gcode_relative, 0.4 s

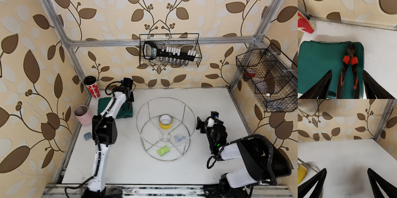R 359 -314 116, 96 -13 -23, -14 -99 -4, 93. L 593 182 100, 54 18 -82, 14 -98 -13, 66. Camera -107 42 879, 66 -3 -75, -9 -100 -4

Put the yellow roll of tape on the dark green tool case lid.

T2 G91 G1 X-62.5 Y-17.3 Z66.3 A-2.8 B-9.6 C-12.3 S65.9
